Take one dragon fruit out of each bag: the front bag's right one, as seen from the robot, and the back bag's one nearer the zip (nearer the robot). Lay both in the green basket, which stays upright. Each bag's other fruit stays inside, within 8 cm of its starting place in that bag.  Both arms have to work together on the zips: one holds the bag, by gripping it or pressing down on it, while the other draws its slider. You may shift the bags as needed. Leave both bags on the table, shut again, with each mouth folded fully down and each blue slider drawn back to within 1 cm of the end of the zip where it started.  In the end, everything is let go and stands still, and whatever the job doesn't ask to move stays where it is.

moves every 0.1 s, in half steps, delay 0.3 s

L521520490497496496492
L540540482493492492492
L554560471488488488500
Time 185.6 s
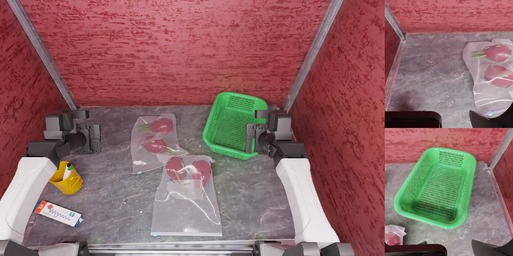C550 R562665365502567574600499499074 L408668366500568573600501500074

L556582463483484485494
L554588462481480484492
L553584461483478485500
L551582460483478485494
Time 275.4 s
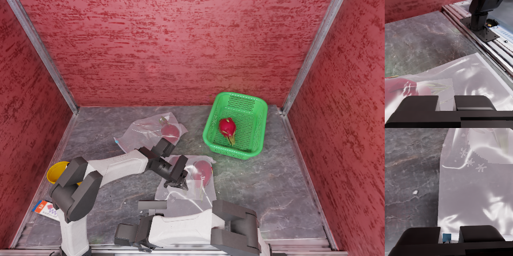C550 R467719301496587549600504501001 L497708341577555468459505409000

R496496503 L451574505497490530500
R496496503 L452574503497490530500
R496498503 L452574503497490530500
R497498501 L452574503497490530500
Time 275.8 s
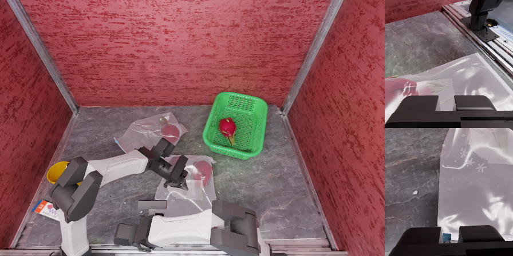C550 R467719301496587549600504501000 L497708341577555468458505409000

L452574503497490530500
L452574503497490530500
L452574503497490530500
L452574503497490530500
L452574503497490530500
L452574503497490530500
L452574503497490530500
L452574503497490530500
R499498502500498500517 L452574503497490530500
R499498502500498500517 L452574503497490530500
R500498500500498500515 L452574503497490530500
R505500498 L452574503497490530500
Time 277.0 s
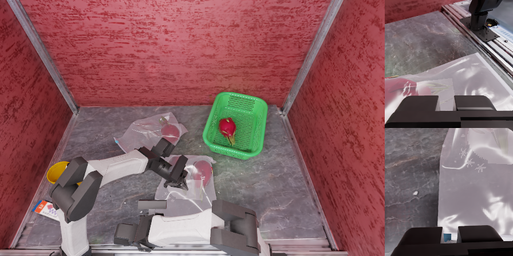C550 R467719301496587549600505500001 L497709341577555468458505409000

R504502496 L452574503497490530500
R504502496 L452574503497490530500
R504502496 L452574503497490530500
R504498496496498498512 L452574503497490530500
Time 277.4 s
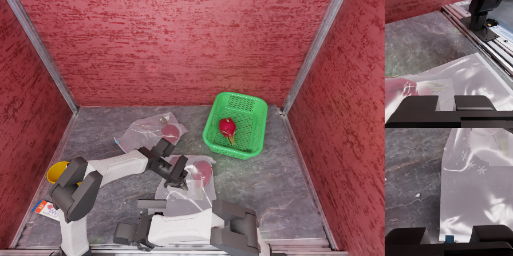C550 R466718302495586550600506500018 L497709341577555468458506409000

R504496496498498499512 L452574503497490530500
R504488497498498499505 L451574505497490530500
R504480500 L452574503497490530500
R502486501 L452574503497490530500
R496492500 L452574503497490530500
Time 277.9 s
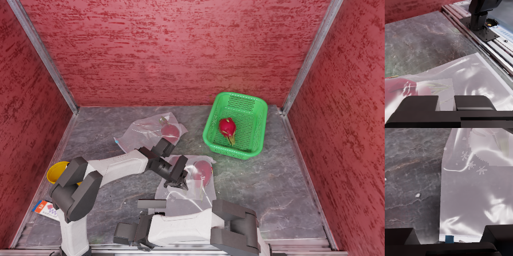C550 R467718302495586550600505500029 L497709341577555468458506409000

R494498499 L452574503497490530500
R495500497 L452574503497490530500
R497500496 L452574503497490530500
L452574503497490530500
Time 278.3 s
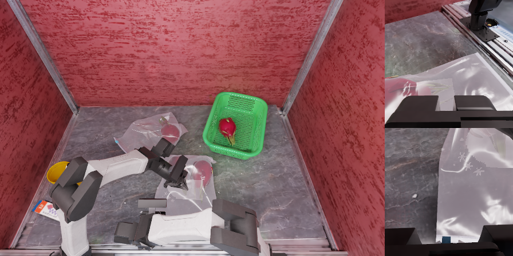C550 R467718303497586550600504500029 L497709341577555468458506409000

R502502496 L452574503497490530500
R502502496 L451574505497490530500
R502502496 L451574505497490530500
R504502496 L452574503497490530500
R504502496 L452574503497490530500
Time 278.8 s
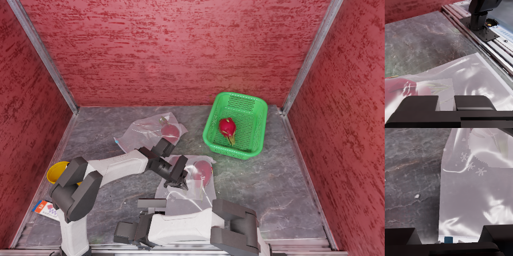C550 R467718303496586550600505500029 L497709341577555468458506409000

R504502496 L452574503497488530500
R504500497 L451574505497488530500
L452574503497490530500
L452574503496490531500
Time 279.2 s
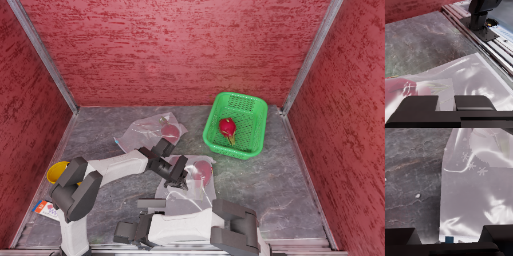C550 R466718303495586550600505501029 L497709341577555468458506409000

L451574505496488531500
R500498500499502502471 L453574506497488530500
R500498500499500502471 L451574505497488530500
R500496500500500500485 L452574503496490531500
